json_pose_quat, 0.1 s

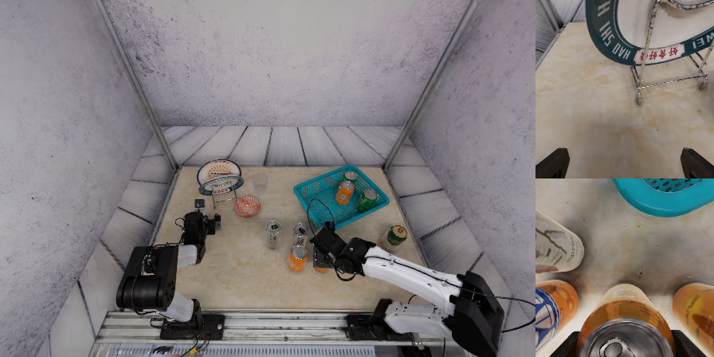R 208 -152 98, 43 2 -90, 0 -100 -2, 65. L 384 325 81, 87 9 -48, 8 -100 -6, 88. Camera -125 53 898, 66 1 -75, 0 -100 -1
{"right": {"position": [0.208, -0.152, 0.098], "rotation": [0.009, -0.976, 0.004, -0.219], "gripper": 0.065}, "left": {"position": [0.384, 0.325, 0.081], "rotation": [0.044, -0.861, -0.018, -0.507], "gripper": 0.088}}

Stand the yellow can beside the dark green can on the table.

{"right": {"position": [0.210, -0.152, 0.097], "rotation": [0.008, -0.973, 0.003, -0.229], "gripper": 0.060}, "left": {"rotation": [0.045, -0.860, -0.018, -0.507]}}
